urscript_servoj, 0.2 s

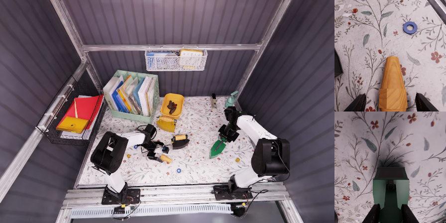R joints -2 90 67 -66 0 44, 275 -313 102, 0 0 -100, -72 -69 0, 24. L joints -26 101 51 -36 40 88, 209 77 32, -25 -61 -75, -91 41 -3, 61. Camera -118 57 883, 63 -2 -78, -4 -100 0
servoj([-0.0273, 1.5790, 1.1736, -1.1516, 0.0062, 0.7709]) # right
rq_move(184) # right
servoj([-0.4497, 1.7704, 0.8961, -0.6326, 0.7020, 1.5274]) # left
rq_move(76) # left

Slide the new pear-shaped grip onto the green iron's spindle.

rq_move(212) # right
servoj([-0.4776, 1.8086, 0.8663, -0.5545, 0.6986, 1.4784]) # left
rq_move(74) # left
